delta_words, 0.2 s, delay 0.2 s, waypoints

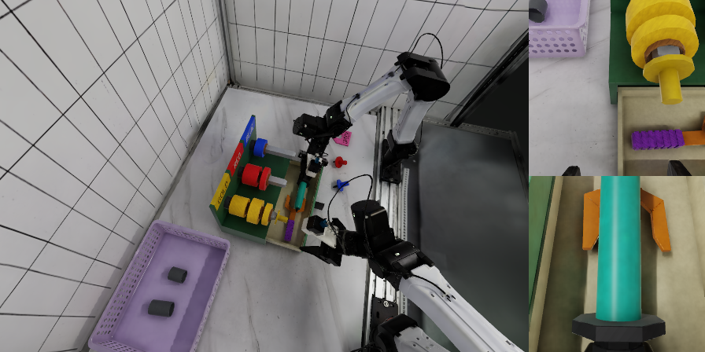R 139 760 434, -32 71 -63, -94 -15 30, 25. L 110 648 183, -77 59 25, 31 0 95, 49. Camera 798, 0 86 50, 100 1 0

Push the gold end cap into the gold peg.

R left 2 down 3 away 1 tipaway 0 close 25 L right 0 tipaway 0 open 1
